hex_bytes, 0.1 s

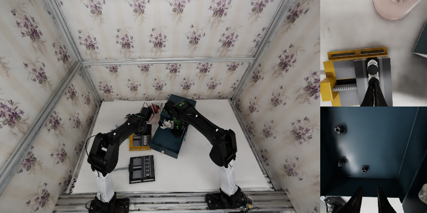R 90 748 438, 0 100 0, 36 0 93, 24. L -113 828 507, 3 95 32, 100 -1 -6, 0. Camera 904, -1 75 66, 100 2 0

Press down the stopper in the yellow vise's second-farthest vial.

80980184A7FA8067FEBAD7EE7FD82D8097F0803FFF
